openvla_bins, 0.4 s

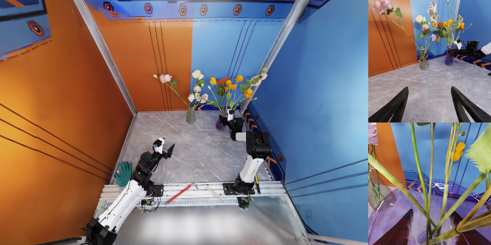R 345 -63 975, -29 -68 67, 96 -23 18, 69. L -103 132 731, 53 -63 57, 85 40 -34, 79. Camera 878, -1 -64 -77

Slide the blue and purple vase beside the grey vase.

128 126 126 129 128 128 84 128 128 128 128 128 128 219
